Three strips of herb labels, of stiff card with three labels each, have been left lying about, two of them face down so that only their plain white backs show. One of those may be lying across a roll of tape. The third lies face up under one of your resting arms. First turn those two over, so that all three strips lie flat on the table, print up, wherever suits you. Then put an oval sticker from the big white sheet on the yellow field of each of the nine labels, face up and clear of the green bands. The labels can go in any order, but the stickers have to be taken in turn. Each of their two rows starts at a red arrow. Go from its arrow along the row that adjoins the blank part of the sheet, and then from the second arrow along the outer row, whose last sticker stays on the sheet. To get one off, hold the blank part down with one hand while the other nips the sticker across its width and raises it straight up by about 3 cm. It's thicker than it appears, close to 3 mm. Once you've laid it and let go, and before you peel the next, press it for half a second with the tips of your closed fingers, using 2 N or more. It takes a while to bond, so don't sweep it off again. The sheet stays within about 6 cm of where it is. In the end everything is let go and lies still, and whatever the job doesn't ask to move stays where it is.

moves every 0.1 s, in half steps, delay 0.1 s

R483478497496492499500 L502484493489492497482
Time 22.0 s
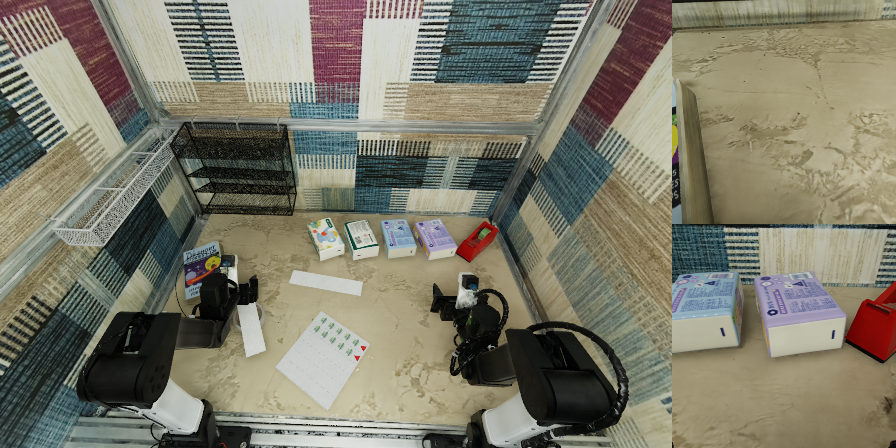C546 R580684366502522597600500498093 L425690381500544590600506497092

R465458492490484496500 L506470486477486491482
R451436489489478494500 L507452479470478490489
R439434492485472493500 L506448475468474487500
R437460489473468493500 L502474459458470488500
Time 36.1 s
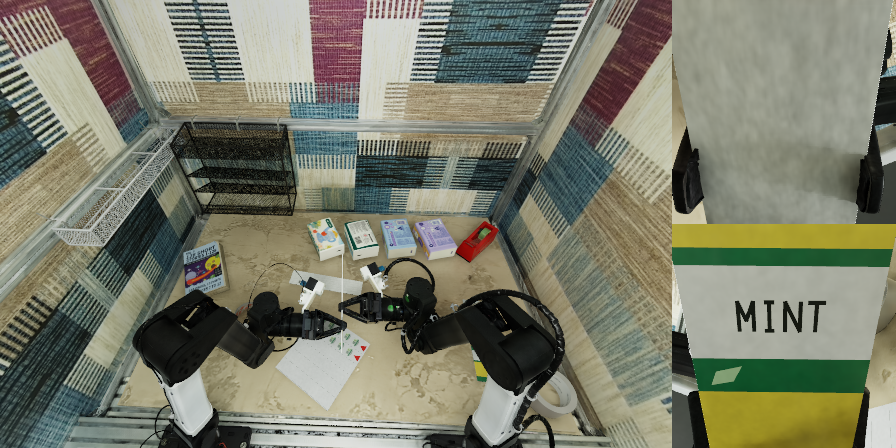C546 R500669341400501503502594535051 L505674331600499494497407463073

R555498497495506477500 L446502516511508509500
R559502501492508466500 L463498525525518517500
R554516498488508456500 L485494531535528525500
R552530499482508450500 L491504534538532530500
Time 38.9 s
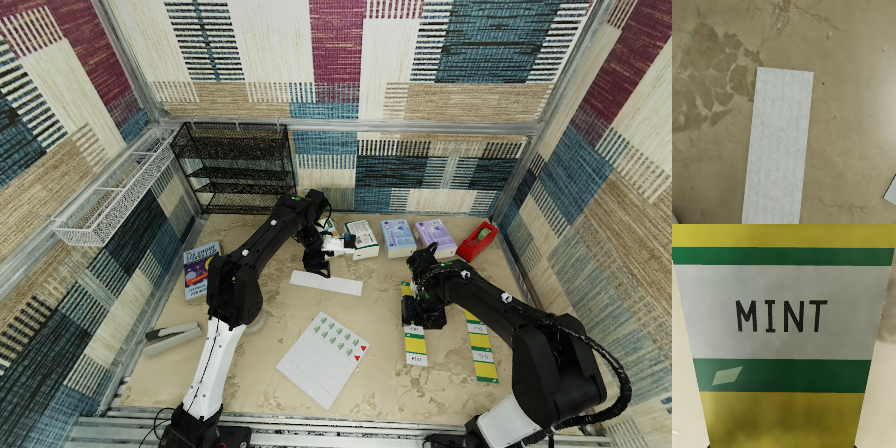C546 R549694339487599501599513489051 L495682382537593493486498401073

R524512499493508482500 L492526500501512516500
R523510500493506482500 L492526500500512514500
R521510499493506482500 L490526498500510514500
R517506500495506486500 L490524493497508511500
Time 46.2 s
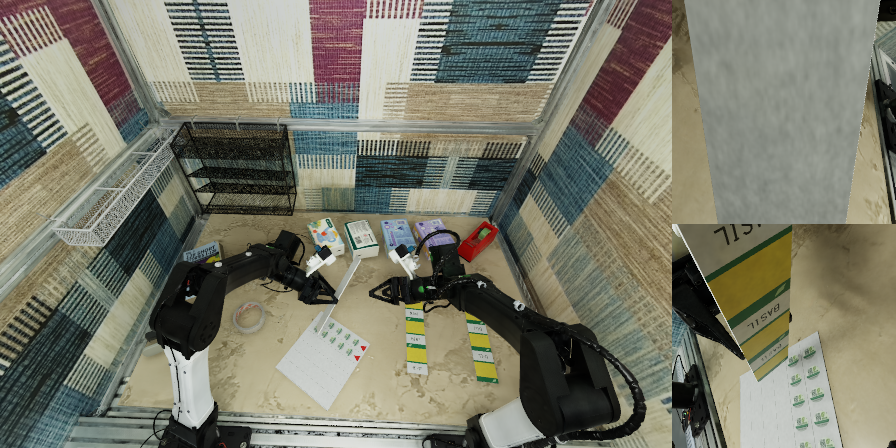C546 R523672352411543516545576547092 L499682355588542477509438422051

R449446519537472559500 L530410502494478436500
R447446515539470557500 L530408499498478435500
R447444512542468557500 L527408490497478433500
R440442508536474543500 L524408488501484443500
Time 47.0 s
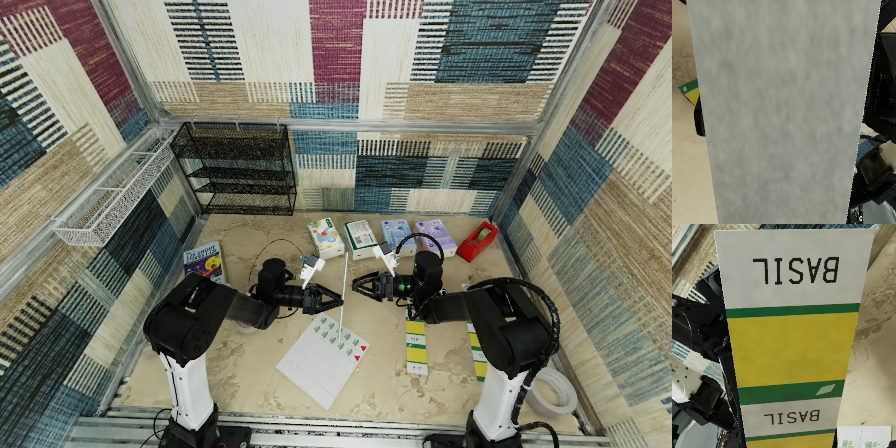C546 R509669356400505504506576564092 L504677351599507492501424435051

R474468505513500507500 L504450513517496486500
R473474507511500506500 L503464509513498490500
R470476507510500504500 L503472509513498493500
R473478510510500504500 L503474509513498493500
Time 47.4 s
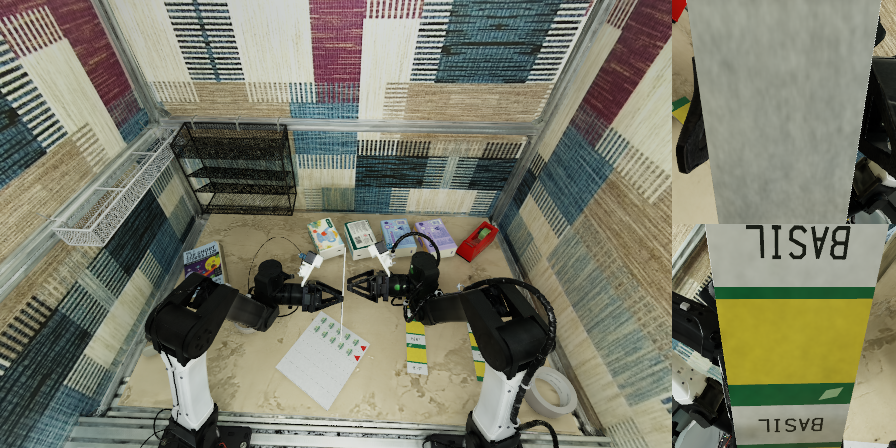C546 R505667355400503503504575566092 L504673352600503493497425434051

R474478511510500504500 L501476507511498495500
R476480510508500503500 L503480506510498496500
R480480508508500503500 L503486506507500496500
R486482508507500504500 L501488504
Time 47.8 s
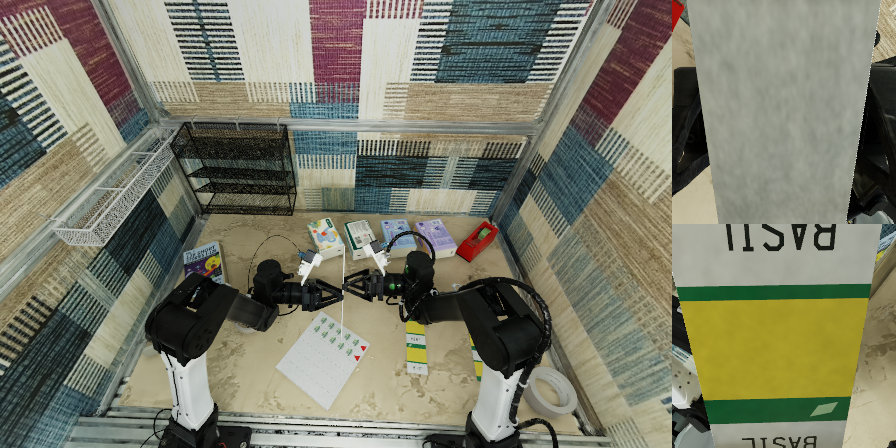C546 R502666356400503503504574567092 L504671352600501493496428431051

R490484507506500503500 L501492504
R491486506506500503500 L500498500
R491482506507500504500
R491482506507500504500
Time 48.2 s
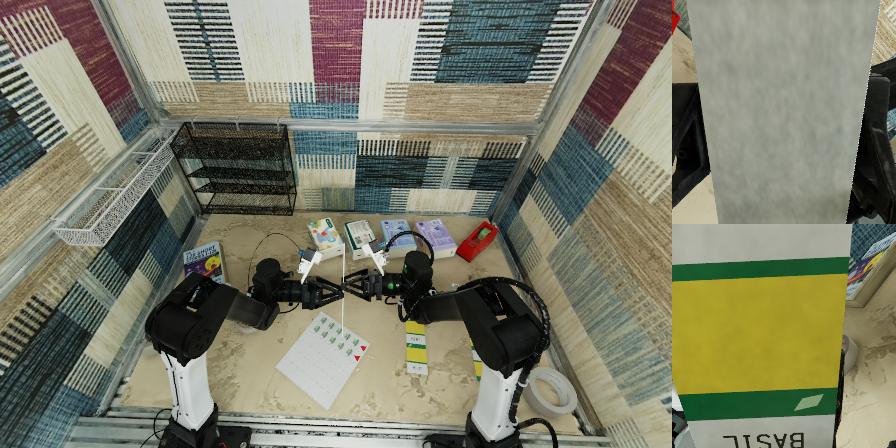C546 R502666356400503503504574567092 L504670353600500493495430429051

R493484504507500504500
R497488503506500503500
R499492501
hold
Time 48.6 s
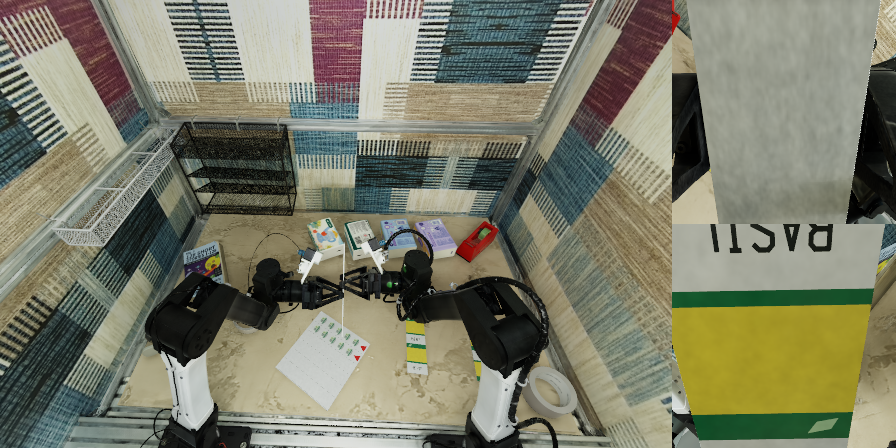C546 R501665357400501503503572569092 L504670353600500493495430429051

hold
hold
hold
hold
R500502500499500499460
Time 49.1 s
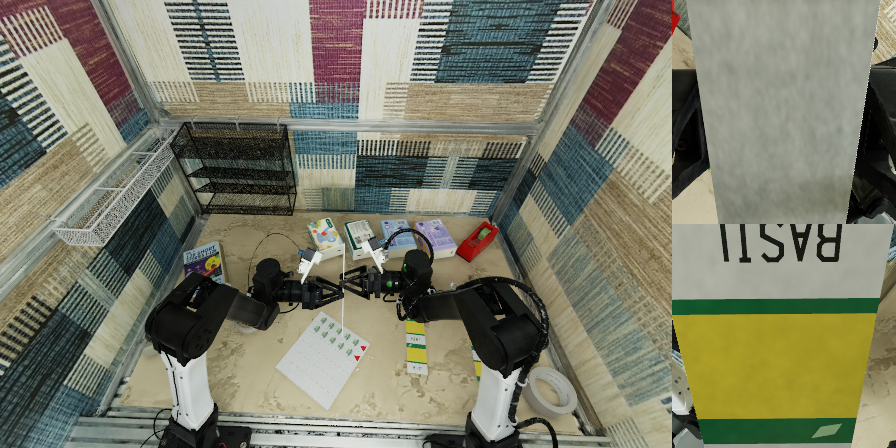C546 R501664357400501503503572570092 L504670353600500493495430429051

R500502500499500499460
R500502500500500500471
R500502500500500500492
R500502500499500499494
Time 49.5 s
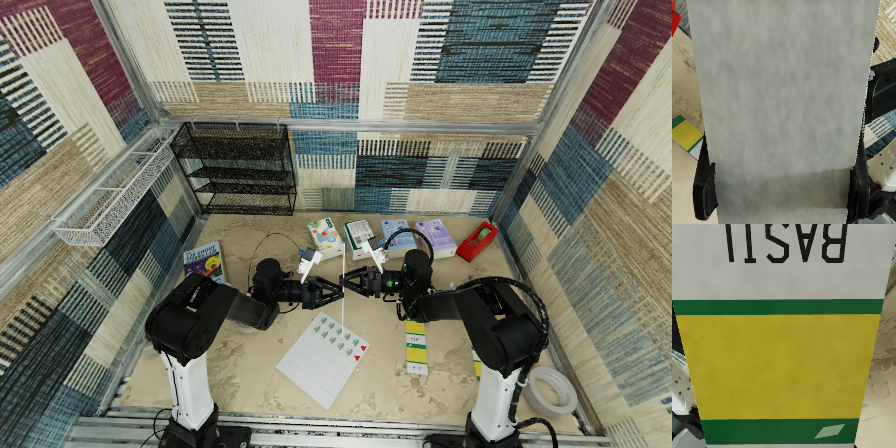C546 R501664357400501503503572570051 L504670353600500494495429429051

R500502500499500499495
R500502500499500499495
R500502500500500500505 L500502500499500501524
L497502500499500501524
R518502496497502494500 L479502501500500500516
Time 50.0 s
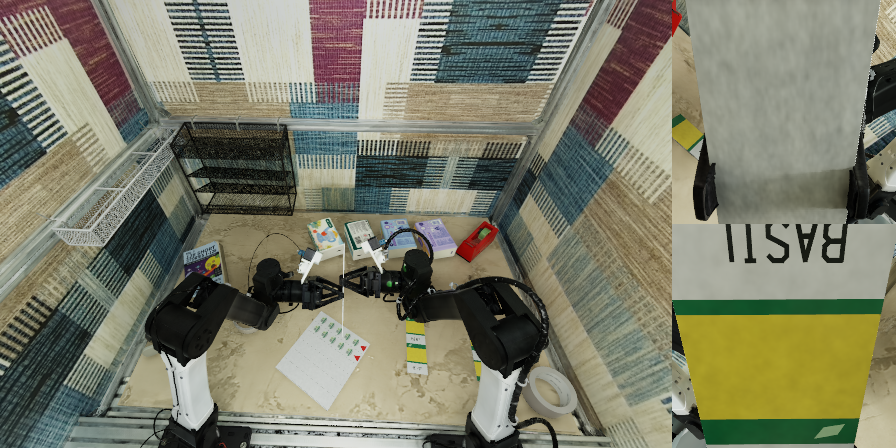C546 R501664357400501503503572569051 L504670353600500494496429430065

R537502492495506489500 L460498502
R545502487488512476500 L452498494506502503500
R547498479485516467500 L449496485510504507500
R543510475479518459500 L464492466520510514460
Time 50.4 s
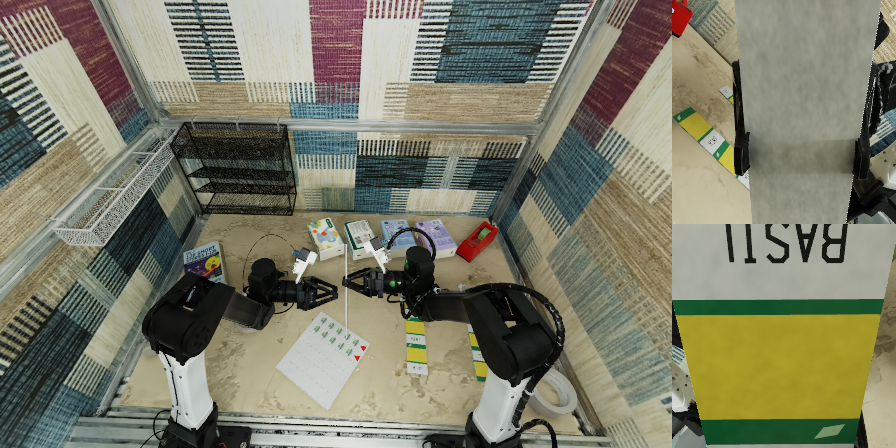C546 R504664356400508506510574567051 L500672354600502495498427431073

R539528474472520454500 L474494453527514519460
R540540478470522451500 L480508447528516526460
R541540477470524451500 L478522449526516527465
R543538475472524452500 L480528450525516529473
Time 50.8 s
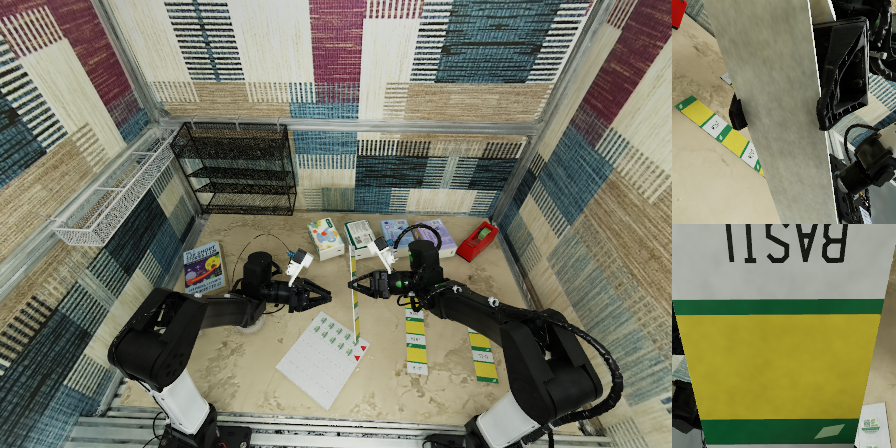C546 R508665354405529514532576557051 L496669349599511491500437423017

R543534475472524452500 L478530446524514530494
R540532472474522453500 L478530446525514531500
R539530471474520453500 L478526446528514532500
R540532469474522453500 L480526447529514530500
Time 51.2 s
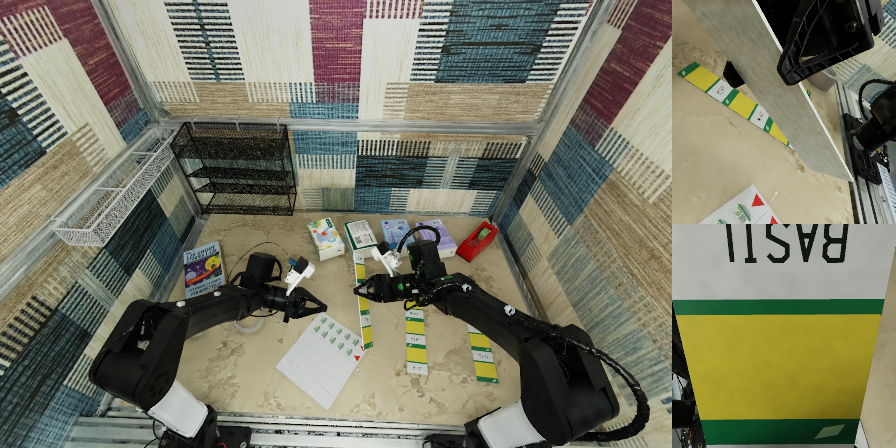C546 R513670351417553519555572542051 L493673342596527488504446416000

R541532471477522453500 L481528446531514529500
R541532471477524453500 L481528449531514529500
R544532474475524454500 L480532450531514529500
R544532477475526454500 L478540449526514530500
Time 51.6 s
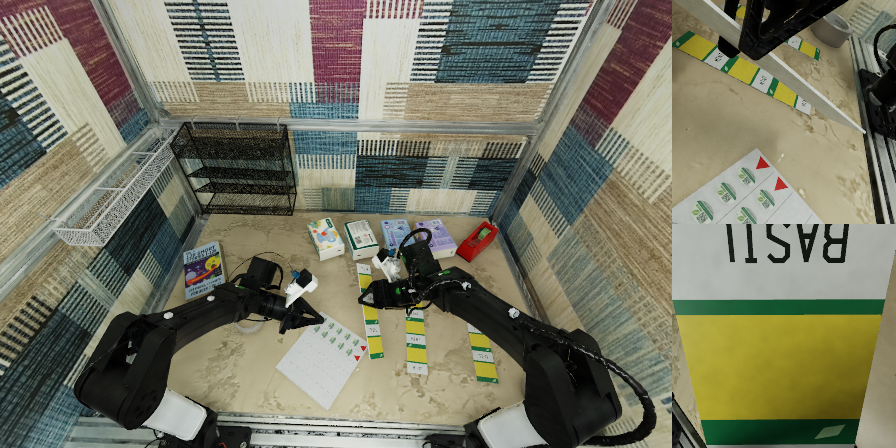C546 R518676347434573518574561528051 L491676336590542487505460409000

R544534477475528454500 L475546446525514531500
R543544475472528454500 L475550449525514531500
R544552474471530453500 L474548450526514530500
R546556475471530453500 L475550454526512530500
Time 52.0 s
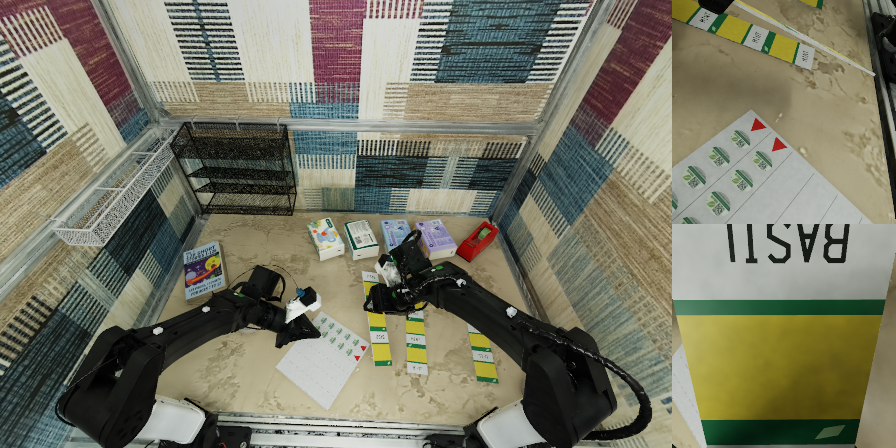C546 R522680344454587515588544515051 L489682329582556487504473404000

R546554475474530453500 L475550454526512530500
R544550477477528456500 L478548460524510527500
R541544479478526460500 L479544467522510523500
R537536481482524467500 L481538474520508520500
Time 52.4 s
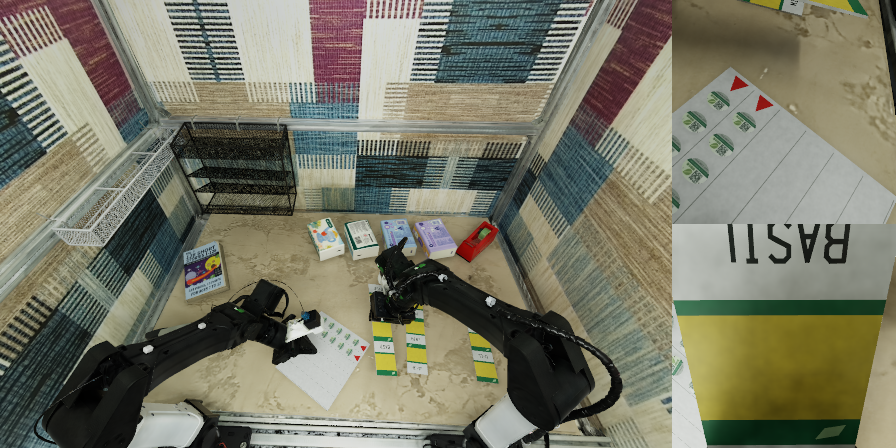C546 R527689341476597507597524501051 L486689322572568490501484401000

R533528485485522473500 L485530481518506516500
R527522485489518477500 L489522489515504513500
R521520488489516480500 L492516491514504509500
R517518489490514481500 L492516491511504506500
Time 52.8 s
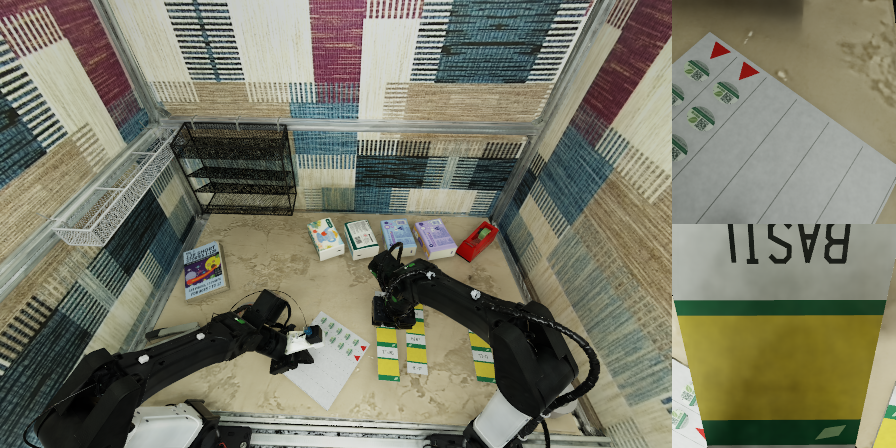C546 R531693339489599502599511493051 L484694318566575492499491400000

R517518489490514484500 L493514490511504506500
R517516489490514484500 L495514489511504506500
R517514489492512486500 L496510490510504504500
R514510492495510489500 L497506494506504503500
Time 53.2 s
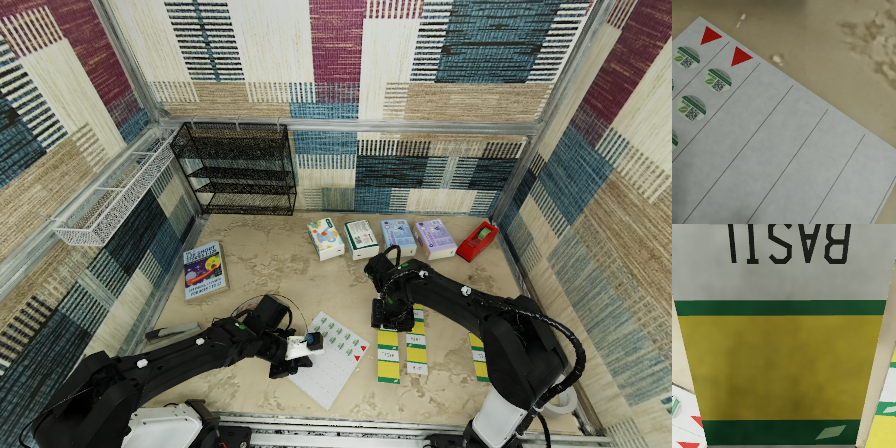C546 R532696338496600499599504489051 L483697317563578495497495400000

R511506492496508493500 L497502497
R510502493497506494500
R509502492496506496500
R509502492496506496500
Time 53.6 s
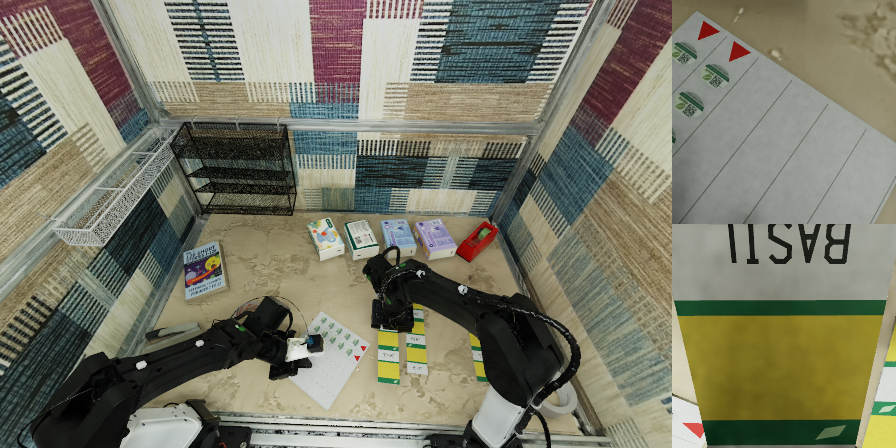C546 R532697338498600498599502487051 L483697317562578495497496400000

R507502493496506496500
R506502494
R504502496
hold
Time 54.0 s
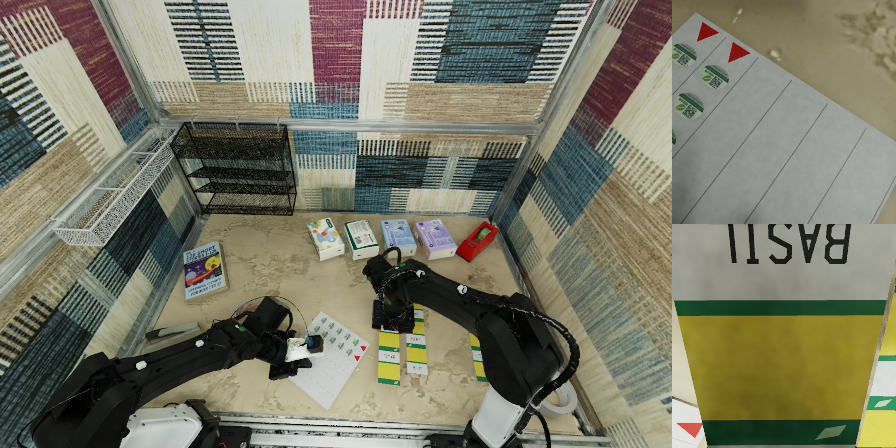C546 R533697337499600497599500485051 L483697317562578496496497400000

hold
L499502496
L499502499
hold
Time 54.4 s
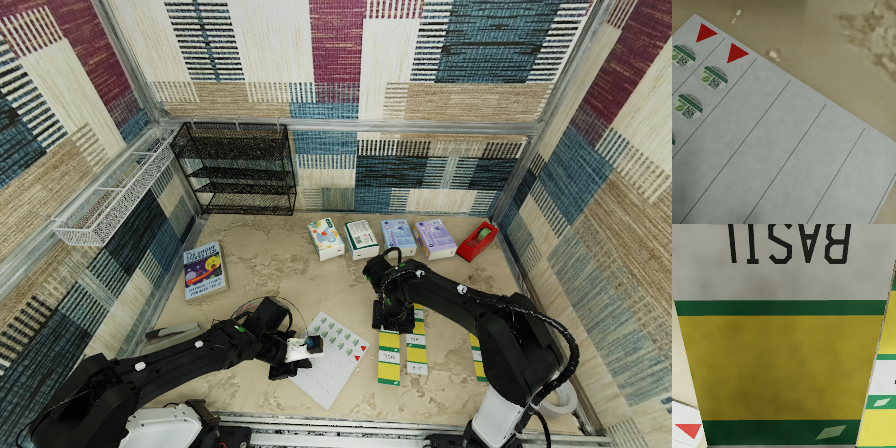C546 R533697337500600497599500485051 L483697317562578496496498400000

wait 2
R500520500 L500516500
R499536501 L500528500
R501550499 L500534500
R503546494 L503526503
R504540496 L507520507
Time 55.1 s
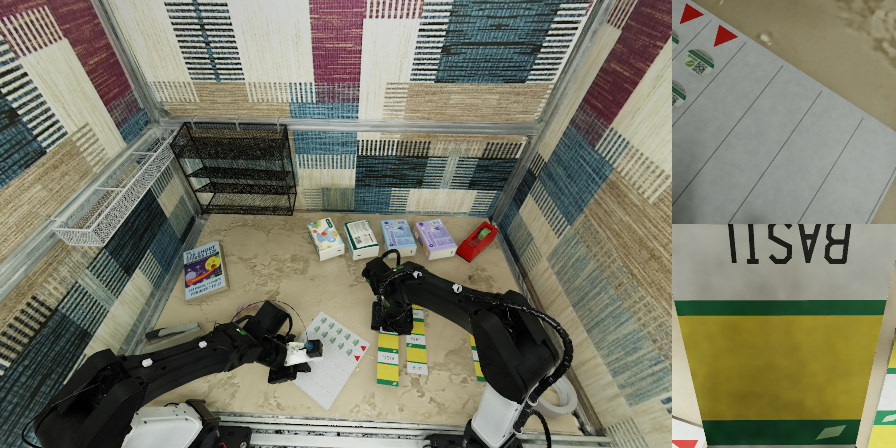C546 R533701338500600496599499485051 L482701315561579494496496400000

R501534499 L508520509504500496500
R501532499 L507524507
R504530496 L506522506
R504522496 L504518507
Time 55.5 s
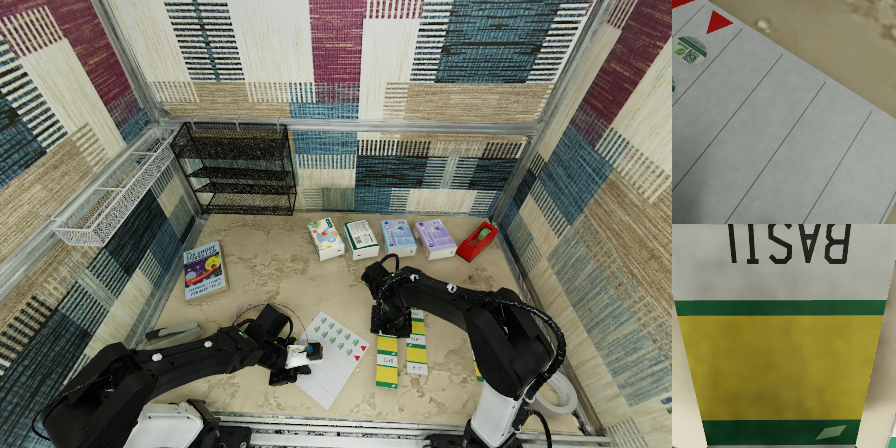C546 R533705338500600497599500485051 L482704315561579494496496400000

R504518493 L504516507
R504518493 L503518506
R506518492 L504516504
R507516490 L501514501
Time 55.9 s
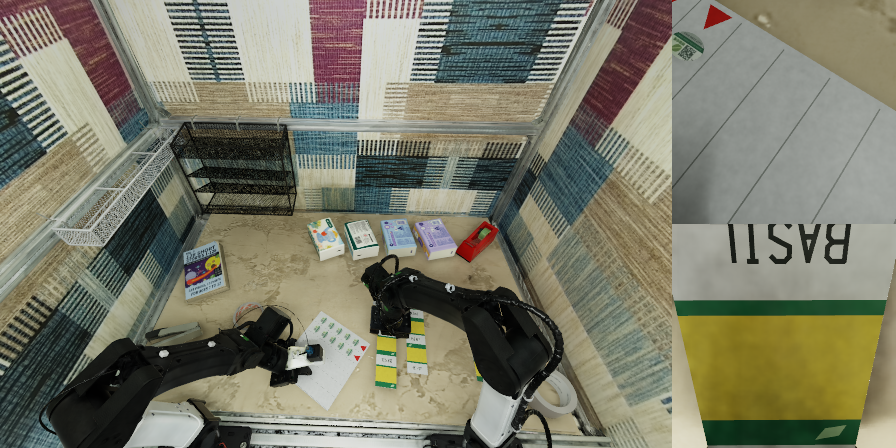C546 R533706338499600498599500485051 L482706316562578495495498400000

R507514490 L497514500
R507514490 L496514499
R506510492 L496514499
R503506497 L496514499
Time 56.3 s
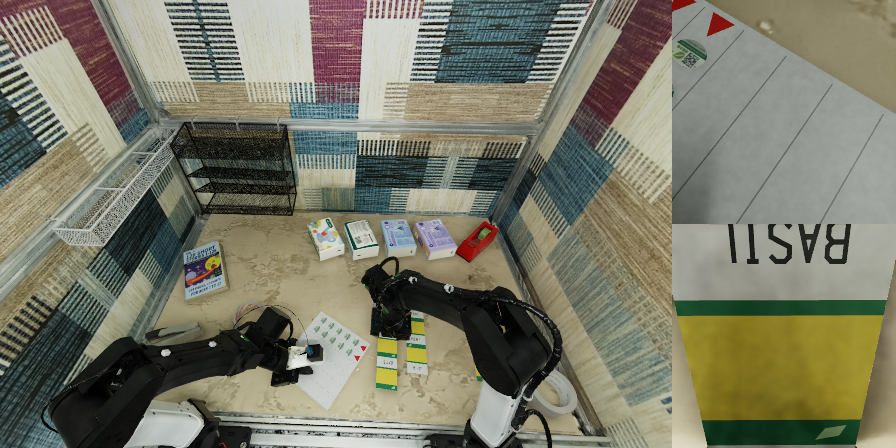C546 R533707337500600497599500485051 L483706316564577496495499400000

L493514498
L492514497497498506500
L492514497497498506500
L492514497497498506500
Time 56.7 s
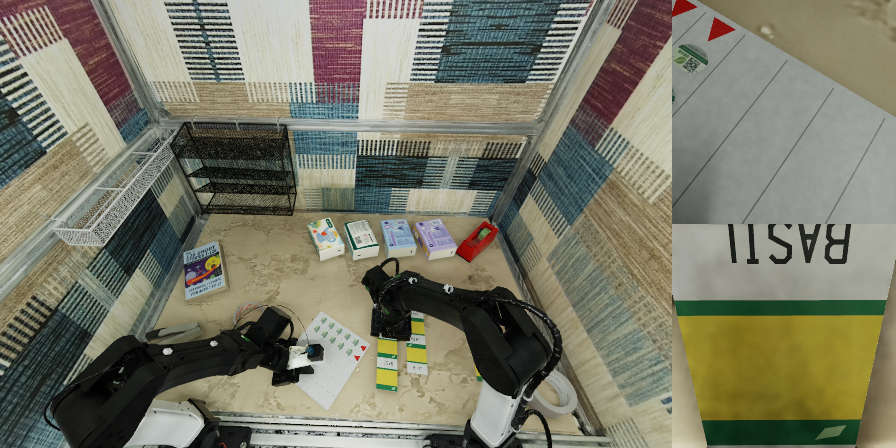C546 R533708337500600497599500485051 L484706316564577496495499400000

R501500499500498500514 L490514496497498506500
R501500499500498500514 L489514497497498506500
R501500499500498500510 L489514497498498507500
R500498500 L489514497498498507500
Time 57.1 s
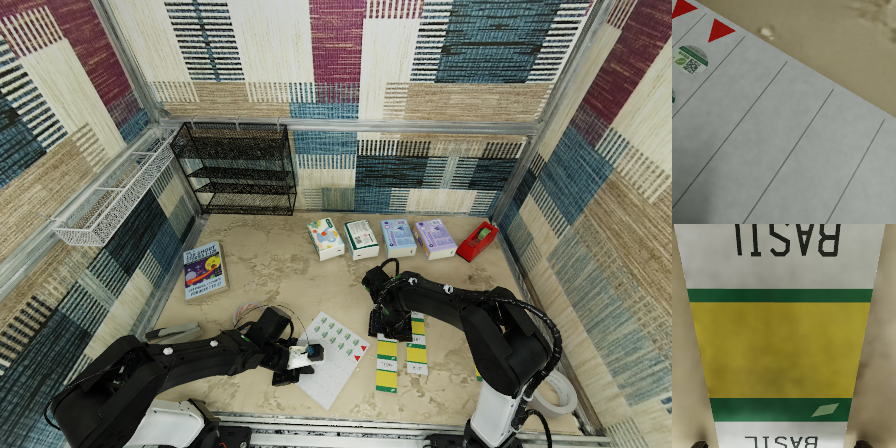C546 R534708337500600497599500485064 L484706316565576496494499400000

L489514497496498507500
L489514497496498507500
R499478501 L489514497496498507500
R499458501 L489514497496496507500
R499432504 L489514497496496507500
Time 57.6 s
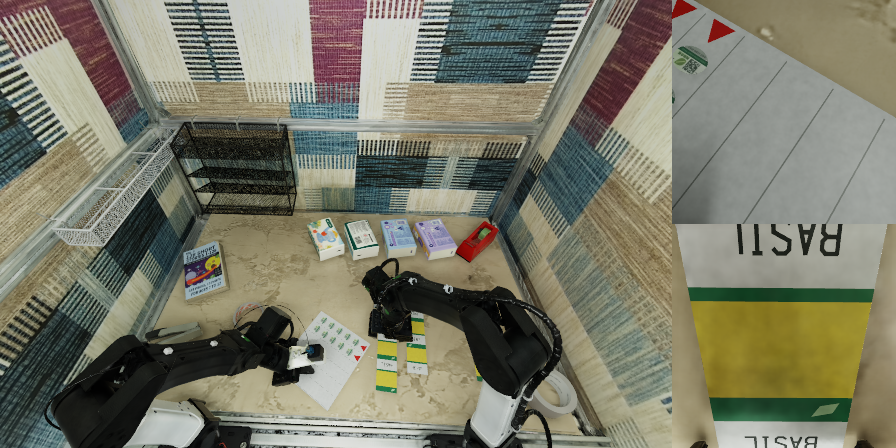C546 R534708337500600496599499485064 L484706316565576496494499400000

R496406507 L489514497496496507500
R475418500506514503460 L489514497496496507500
R455440485503528503460 L489514497496496507500
R441470471500538500477 L489514497496496507500
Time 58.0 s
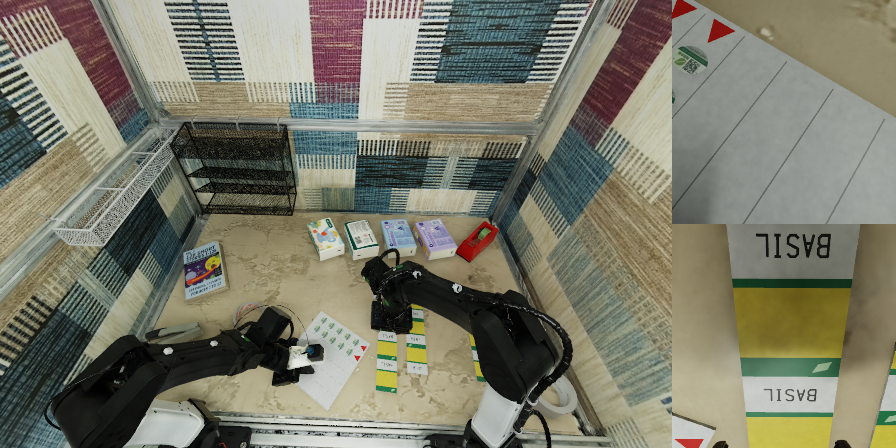C546 R532699338499600498599500484036 L484706316565576496494499400000

R434482469500544500500 L489514497496496507500
R432488476500548500500 L489514497496496507500
R432494482500550500500 L489514497496496507500
R438496485500548500500 L489514497496496507500
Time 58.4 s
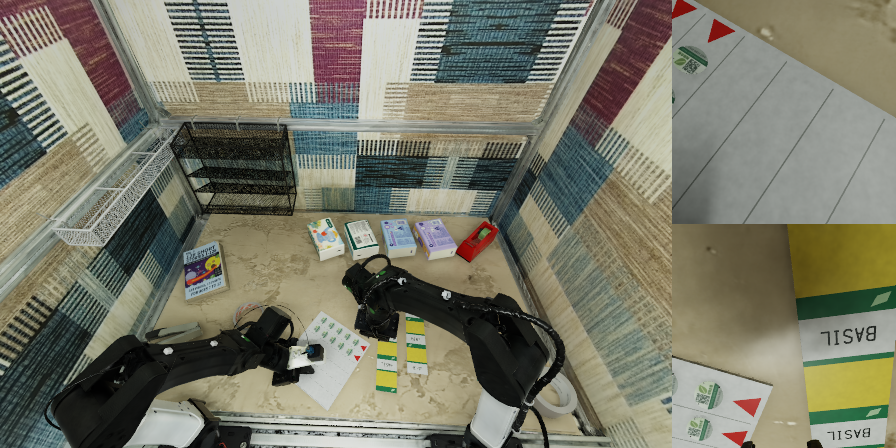C546 R521697333499600498595500469024 L484706316565576496494499400000

R445496486500544500500 L489514497496496507500
R455496488500538500500 L489514497496496507500
R469494494500528500500 L489514497496496507500
R475494494500524500500 L489514497496496507500
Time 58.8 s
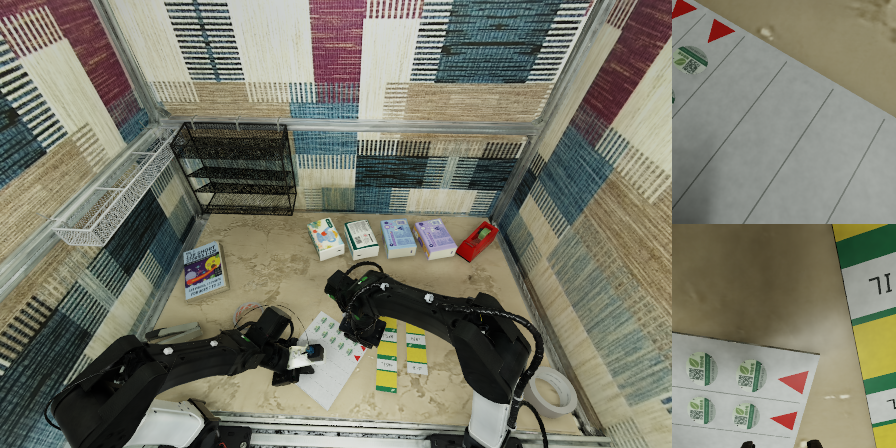C546 R513698330499600498589500454024 L484706316565576496494499400000

R476494495500520500500 L489514497496496507500
R473494495500518500500 L489514497496496507500
R473494495500516500500 L489514497496496507500
R476494495500516500500 L489514497496496507500
